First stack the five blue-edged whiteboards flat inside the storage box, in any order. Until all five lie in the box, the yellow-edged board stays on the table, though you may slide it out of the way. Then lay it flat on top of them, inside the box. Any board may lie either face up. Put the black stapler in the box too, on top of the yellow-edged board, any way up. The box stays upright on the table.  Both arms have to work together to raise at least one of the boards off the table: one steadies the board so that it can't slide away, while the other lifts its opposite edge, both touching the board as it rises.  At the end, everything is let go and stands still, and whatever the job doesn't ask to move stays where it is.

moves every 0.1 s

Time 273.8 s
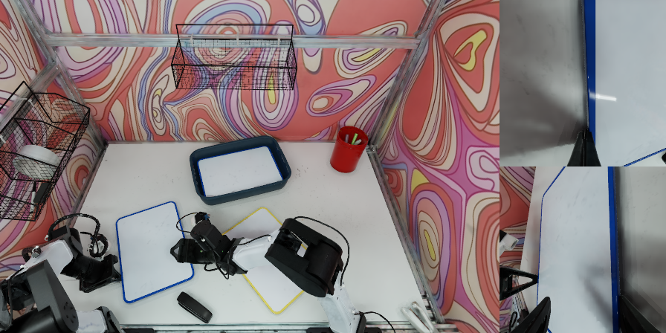C550 R444714345420555526560578518064 L403723325530595513589468533000

R498487481490490520500 L510502494498501495500
R500487483491491518500 L509503495498501495500
R502486486493493516500 L508503495498501496500
R499483486493494517500 L508502496498501496500
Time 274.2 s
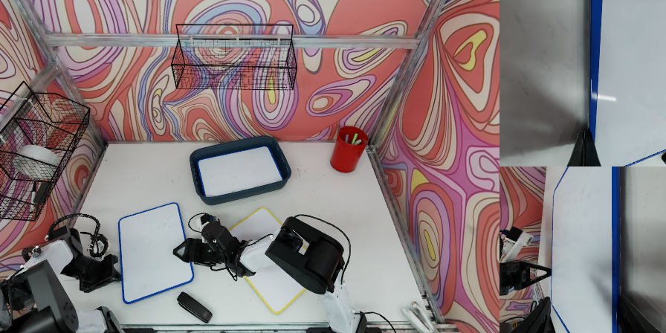C550 R446713343414546519549586512064 L403723325530595513589467533000

R495480486493495519500 L508501498499501497500
R494477488493495520483 L508501498499501497500
R493474489494495521483 L508501498498501497500
R491469491497495519468 L508501498498500496500
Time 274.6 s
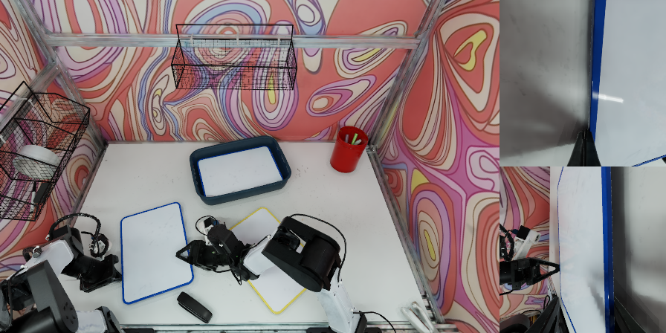C550 R446714341409539515540592503042 L403723325530595512589467532000

R490465494500496517476 L507501498498500496500
R489465495502497514477 L506501497498500497500
R490468495503498511489 L506501497498500497500
R490469495503498509494 L505501497498500497500
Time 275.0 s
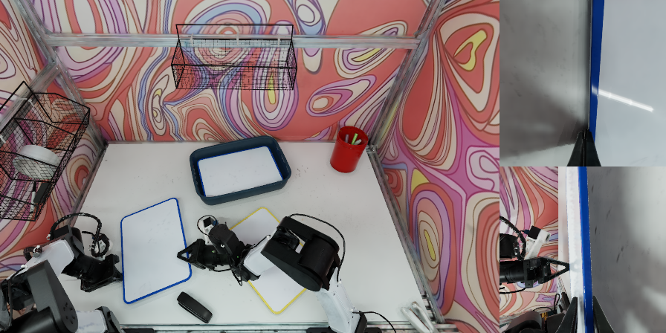C550 R445711341407535514535594500013 L404723325531594512589467532000

R492472497504498509487 L503501497499500498500
R494475500504499508487 L501501497499500499500
R497483501503500505493 L500502497
R501496499501501500495 L500502497
